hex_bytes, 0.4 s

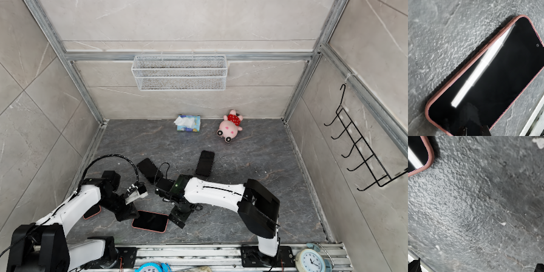R -69 817 265, 0 100 3, 54 -2 84, 86. L -285 837 263, 46 89 -9, 58 -37 -72, 13. Camera 888, 0 77 64, 100 0 0

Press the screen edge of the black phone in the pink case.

9C269285C81080261510B7BD7987D47EC81356DDF0
